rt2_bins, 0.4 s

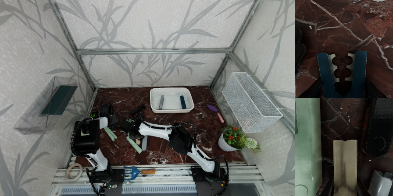R 258 137 18, 33 4 -94, 15 -99 1, 30. L 383 354 18, 54 16 -83, 28 -96 0, 63. Camera -121 61 882, 64 0 -77, -1 -100 -1

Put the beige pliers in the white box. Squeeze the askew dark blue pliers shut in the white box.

0 128 128 128 128 128 128 183 128 128 128 128 128 128 114
